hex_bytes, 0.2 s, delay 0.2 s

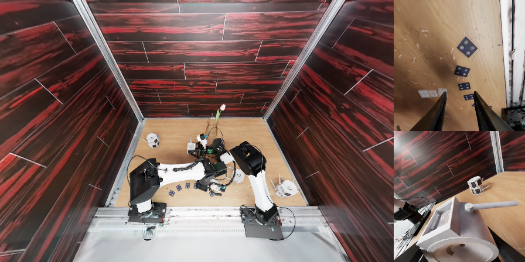R -43 688 397, -100 1 5, 5 46 88, 72. L 33 729 193, -2 100 3, -39 2 -92, 48. Camera 795, 0 78 63, 100 1 0

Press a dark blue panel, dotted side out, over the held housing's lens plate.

800800800800800800AC881E81A8817E77F38EA7C1
